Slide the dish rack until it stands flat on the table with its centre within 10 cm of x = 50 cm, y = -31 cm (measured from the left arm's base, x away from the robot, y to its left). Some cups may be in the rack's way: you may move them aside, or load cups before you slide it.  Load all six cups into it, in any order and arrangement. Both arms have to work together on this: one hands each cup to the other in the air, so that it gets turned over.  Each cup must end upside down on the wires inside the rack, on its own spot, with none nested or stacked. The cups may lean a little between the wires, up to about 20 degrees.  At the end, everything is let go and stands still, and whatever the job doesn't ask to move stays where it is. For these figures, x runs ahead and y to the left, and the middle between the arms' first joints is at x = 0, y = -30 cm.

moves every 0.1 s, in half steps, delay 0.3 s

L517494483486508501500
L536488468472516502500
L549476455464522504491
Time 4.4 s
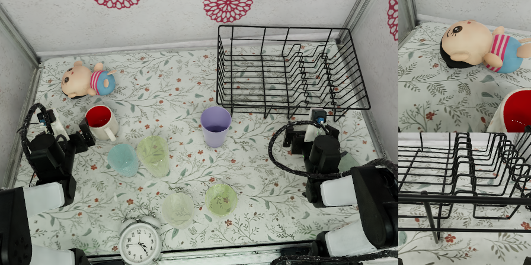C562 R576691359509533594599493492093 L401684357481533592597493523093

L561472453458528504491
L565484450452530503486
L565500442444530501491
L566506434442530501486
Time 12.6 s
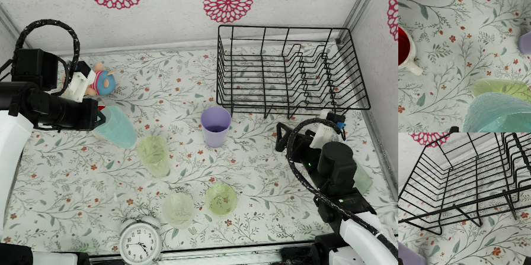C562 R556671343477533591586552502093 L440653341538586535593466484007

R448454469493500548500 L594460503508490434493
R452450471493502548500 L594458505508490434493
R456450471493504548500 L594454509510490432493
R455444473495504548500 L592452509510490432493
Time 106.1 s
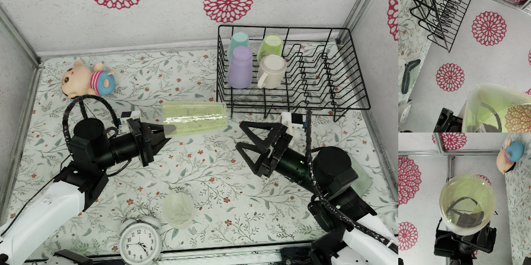C562 R517642326417503556501600497092 L482653335588515546497407536007

R468480530514504507500
R474478529512506509500
R480482527510506507500
R485482523510506507500
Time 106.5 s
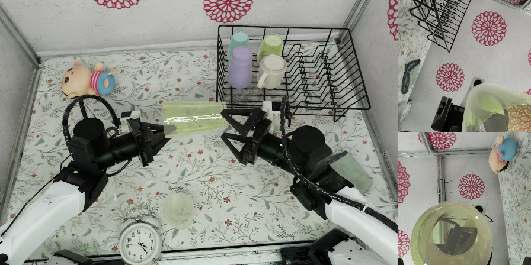C562 R509645334416507554504600493092 L482653335588515546497407536007

R489484521508506506500
R489488519508506504500
R489490519506504504500
R489490517506504504500
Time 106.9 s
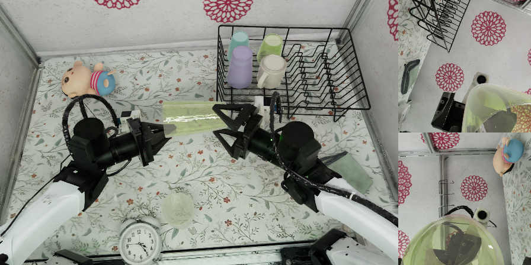C562 R506645337416505555503600495092 L482652335588515546497407536007

R493490516506504504500
R495490512506504504500
R500490508504504504500
R502490508504504504500
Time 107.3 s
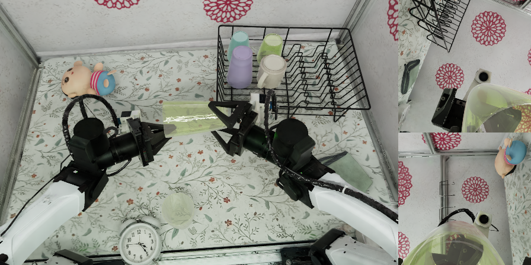C562 R503645338416505555503600496092 L482652335588515546497407536007

R502492506504504504500
R504492506504504504500
R502494506
R502498504
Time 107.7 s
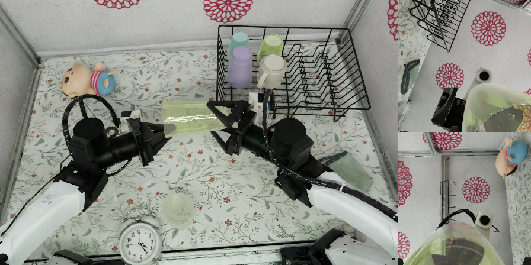C562 R503645339417504555502600497092 L482652335588515546497407536007

hold
hold
hold
R500504500
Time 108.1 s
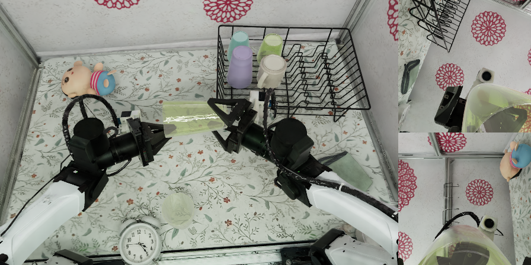C562 R503643340417501556501600498092 L482652335588515546497407536007

R500506500
R500506500
R500504500
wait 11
R500502498500500498460
R500504498500500498460
R500502498500500498470
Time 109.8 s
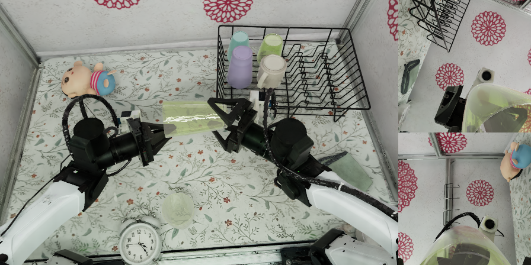C562 R503643340417501556500600498092 L482652335588515546497407536007

R502502500500500498479
R502502500500500498479
R500502498500500498479
L500500500500500500529
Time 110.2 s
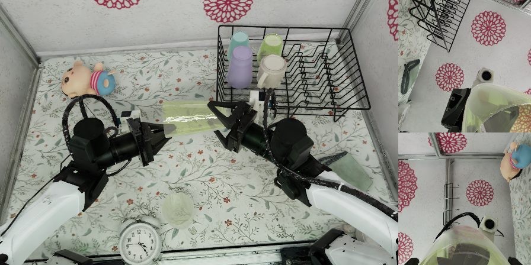C562 R503643340417501556500600498068 L482652335588515546497407536007

L500500500500500500529
L500500500498500500522
R500488500 L500510500
R502488500 L500510498
R500488500 L500508498
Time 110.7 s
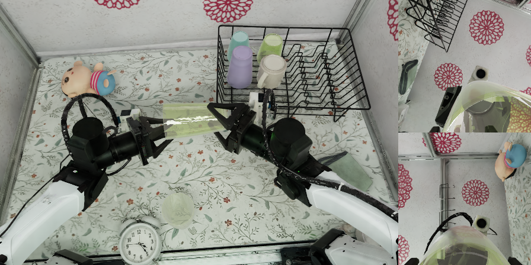C562 R503645340417504556503600496068 L482651335588514546496406535035

R518488503504500500490 L478508493498500504500
R534488508 L457506487499502510500
R549490521503500488490 L453510477501506520500
R558496531501500478490 L456518469502512530500
R556500539500498466490 L474530460502518538500
R553492545500496460490 L480540457501520544500
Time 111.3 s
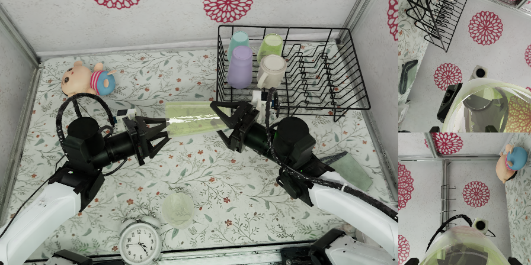C562 R508644341419504558503600498068 L477649335587515548498406533035

R553494549501494454490 L489550449501520548500
R555504551497494448490 L491554445499518552500
R557524553491494443490 L493556442499518554500
R559534551487494443490 L493558444501516554500
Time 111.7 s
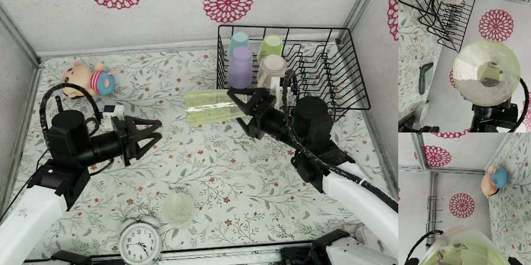C562 R518641350423516561521598500068 L474648331586527544516405526035

R561536550487494443490 L495560442501516556500
R561532548489496443490 L491560443501514556500
R563528548489496443490 L489556443503514556500
R567528550491498443490 L487552447505514556500
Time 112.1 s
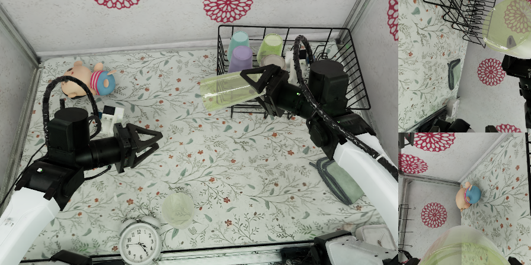C562 R528640361431536562546589500068 L474651324581543539539410520035

R573528554489500443490 L485552447505512558500
R577528555489502443490 L483552449505512558500
R577528553489502443490 L479550451505510558500
R577528551489504443490 L477550453505510558500
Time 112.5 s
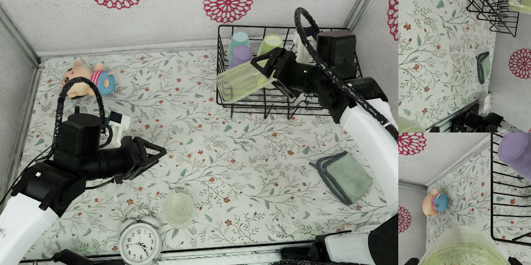C562 R537640371443554562568573500068 L475654316572559535560421511035

R572536544489504443490 L475546452505510558500
R568546540489504443490 L475546454507510558500
R558562529489506443490 L472544456507508560505
R551572525491506443490 L470546456507508560505
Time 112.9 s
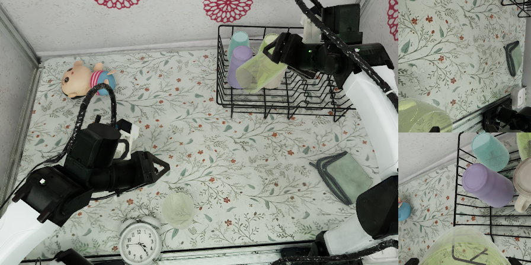C562 R547641381460567563586551499068 L476657309560573534577436501035

R537586518493506446490 L468546460506508562500
R525596513495506448490 L466548462506506562500
R518580509494506464490 L463542476503500550500
R517580513496508470490 L463538478503500548500
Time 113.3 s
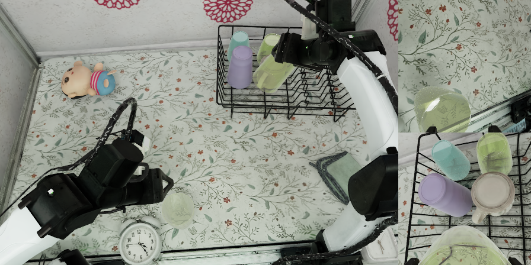C562 R555649386481576562596526497068 L477659301546582535588454490039

R517570519501508474490 L463534478505498546500
R517574517501508476490 L467534476505500546500
R513572515501506482490 L467532478504500542500
R509560515501506490490 L463530486504496538500
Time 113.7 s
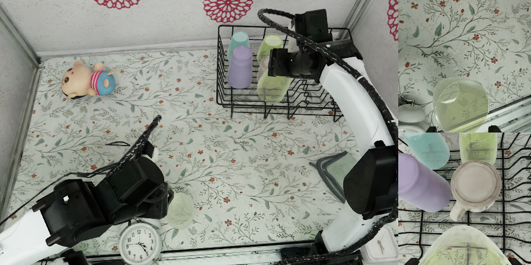C562 R555660386494580560600509498068 L477662297533587537594471484039

R509550515502506494490 L465526490502496534500
R507542512502506496490 L467524490502498532500
R505540510500506496490 L466524492500498530500
R506540508498506498490 L468524492500498528500
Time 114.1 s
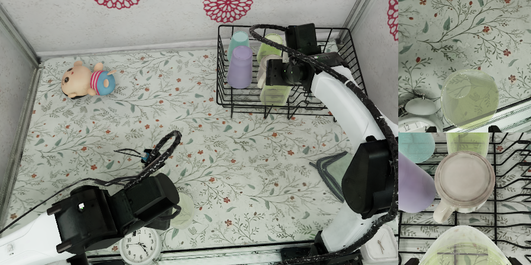C562 R556668386500580560600502497068 L477663293524589538596482480039

R506538508 L468522494500498528500
R506542504496506498490 L470522492500498528500
R506542502496506498490 L470522492502498528500
R506538502496504498490 L468522494501498526500
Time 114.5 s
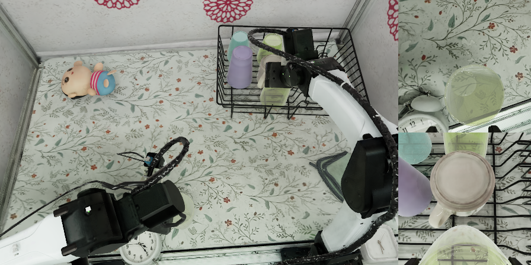C562 R556671387501579562600501497068 L476664292520590539597487479039

R504532502 L468520498501496524500
R504526502 L468518500501496522500
R504524502496506500490 L470518500501496520500
R504526500496506500490 L470518500499498520500
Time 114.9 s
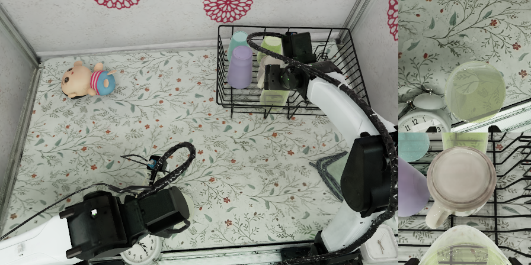C562 R556673387501579562600501497068 L477664291518590540597490479039

R506526500496506500490 L474518499499498518500
R504524498496504500490 L478514499499498514500
R504514498 L486510499499498510500
R502504500 L492506498
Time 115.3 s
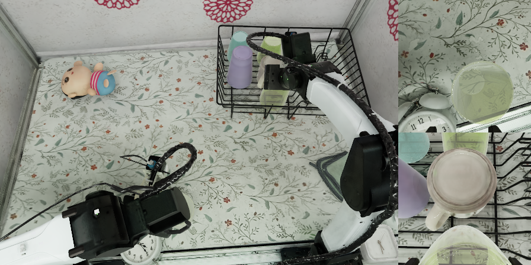C562 R556675388502579562600500497068 L475665291513591540598495480039

L496504498
hold
hold
hold
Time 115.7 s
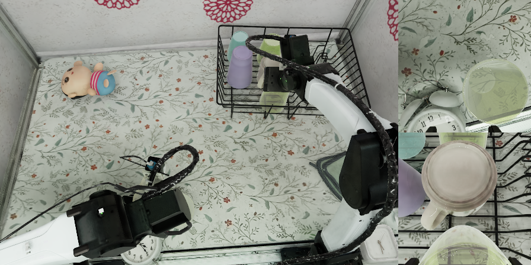C562 R557676388503579561600500496068 L473666291508591540598500480039

hold
R500502498498500500515 L505528512
R500500498498500500515 L509554525
R500500498498500500513 L510566529
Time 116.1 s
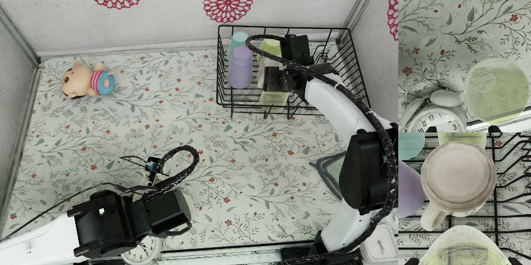C562 R557676388503579561600500495068 L473666291508591540598500481039

R500482494 L516562531
R501466490 L522550529500506492500
R501454488 L522542527500506492500
R501446490 L519538521500506492500
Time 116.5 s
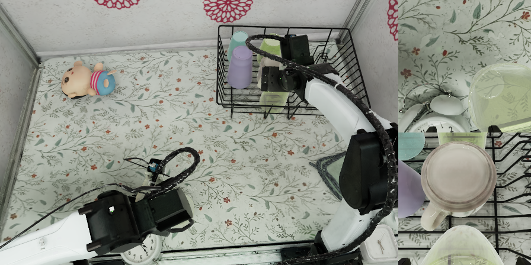C562 R557676388503579561600500495082 L472675294505592540598502482039

R501446488 L519530517498506494500
R501450486 L517526513498506494500
R501452484 L515522511498504496500
R501450486 L512524509498504496500
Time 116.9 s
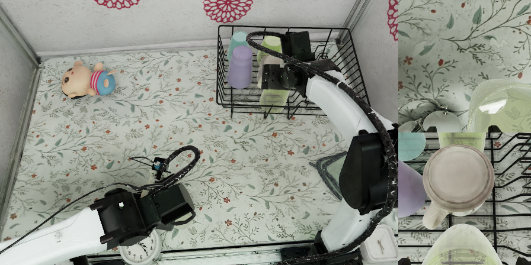C562 R557673388503580560600500495082 L473681297506591541598501481039

R499446486 L510524509496504496500
R499442486 L508524508
R499444488 L510518507496504496500
R501450488 L510514503
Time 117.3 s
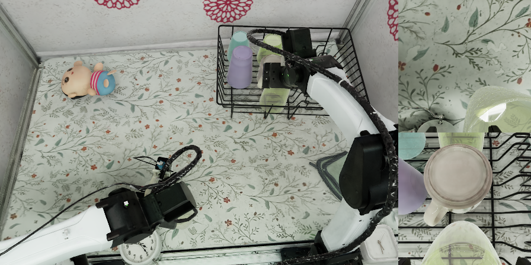C562 R557672387503581558600500495082 L474684299507591541598501481039

R501456490 L508510502
R501460490 L504508500
R501460490 L504508500
R500460492 L502510498
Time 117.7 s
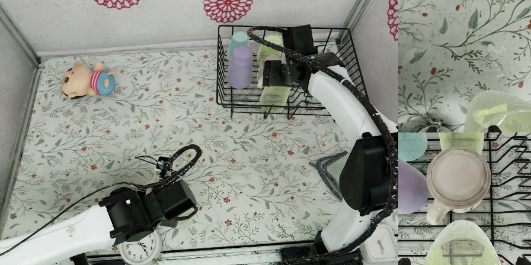C562 R557670386503581558600500495082 L475685300508591541598500481039

R500462494506500500500 L502508498
R498474496 L502504498
R498492498
R500506498
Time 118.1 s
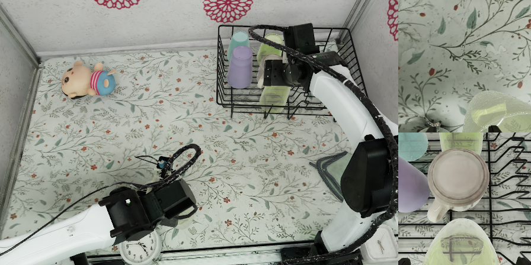C562 R557666386503580560600500495082 L475686299509591540598499480039

R500510500
R500508502
R500508502
R500508502
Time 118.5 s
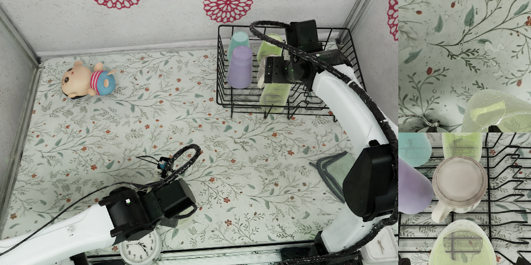C562 R557664385503579561600500495082 L475686299510592539598498479039

R500508502
R500508502
R500506502
R500508502
R500506502
R500506502
R500506502
R500506502
R500506502
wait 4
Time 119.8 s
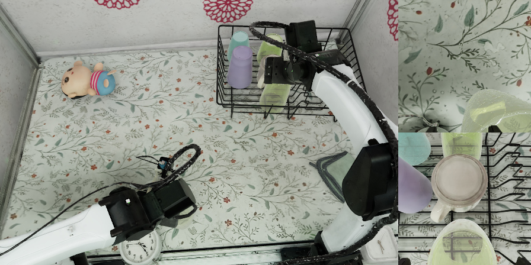C562 R557664385503580560600500495082 L475686299510592539598498479039

L500500502502500500460
L500500502502500500460
L500500502502500500482
L498502500500500502494
L498502500500500502494
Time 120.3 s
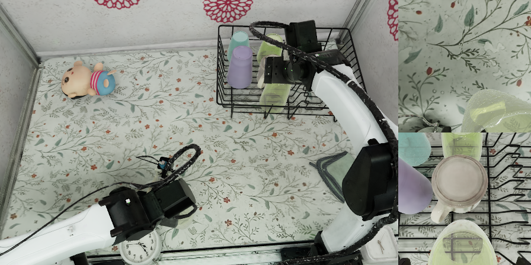C562 R557664385503580561600500495082 L476686300510591539598498479006

L498500500500500502494
R489496479499500514500 L500474500500498496494
R478490461498498528500 L500448500498496492494
R465482442500496540511 L502430502495494482494
R458458435503496548511 L508416502494490468494
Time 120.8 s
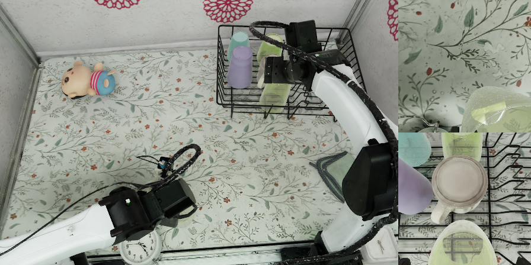C562 R557665385503580560600500495082 L475686299510591539598499479006

R453442439509496553507 L514424505493488455494
R453444441509496555500 L516434503489488451494
R453454439505496556500 L523444511487488447494
R453460439503496556500 L533446518487490443494
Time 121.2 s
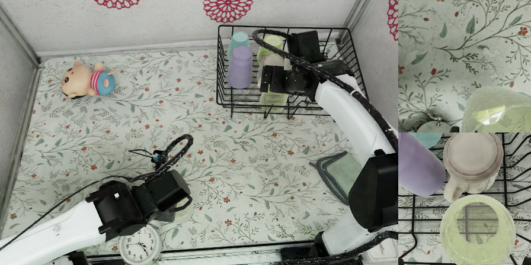C562 R552665376489581558598517494092 L474677301515591539598490484006

R453456441505494556500 L543446526488490437494
R451454439505494556500 L548446533490492435494
R451452439505494556500 L552448535492492433494
R451450441507494556500 L554452535492494433494
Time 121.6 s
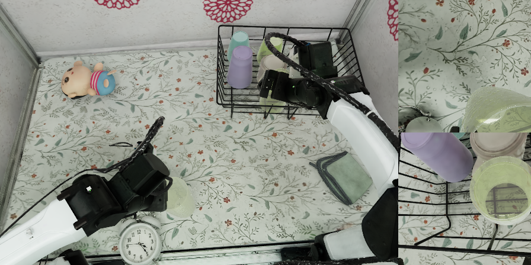C562 R547662367471576558592540494092 L473673304530589534595470496006

R451450441507494556500 L554450535494494432494
R451450441507494556500 L554444539494494432494
R451448441507492556500 L554440541496494430494
R451448441507492556500 L554436543498494430494
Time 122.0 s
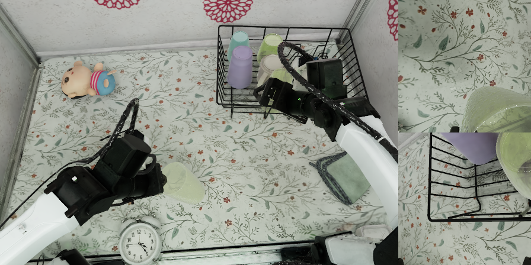C562 R541659357454566559579561494092 L476670310547582533585448509006

R449446439507490556500 L554436543498494430494
R449446439507490556500 L554434543498494430494
R447444439507490556500 L551430545498494430494
R449444439507490556500 L550428545500494430494
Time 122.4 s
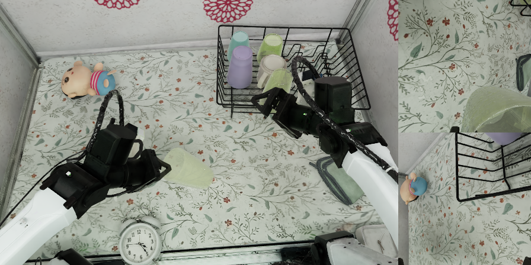C562 R537656349440553560562578493092 L478667317563570535568429520006

R451444439507490556500 L547424547500494430494
R453442439509492555500 L547422547502496430494
R466448458510492541500 L540426532507500444494
R470446462510494539500 L536424528509500448494
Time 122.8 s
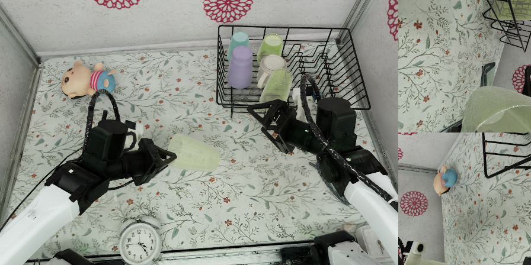C562 R530653339428537559541591493092 L482665324575554538545416532006

R476450467510494535500 L533422526511502451494
R476458461508494535500 L529426526511500453494
R484462471509496525500 L523436517510504463494
R487460479509498523500 L521436513512504467494
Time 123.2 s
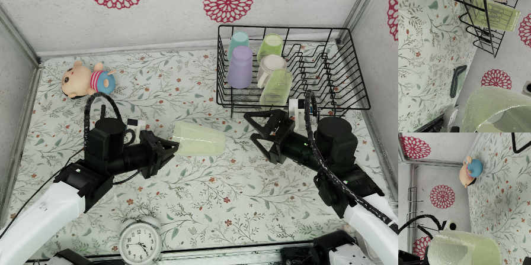C562 R525650333422522558523597494092 L485662329581540542525411537006

R489464483509500521500 L519436511514504469494
R489472479509500519500 L519442511514504469494
R491472479509500517500 L518446509512504471494
R495470482509500517500 L516446509512504473494
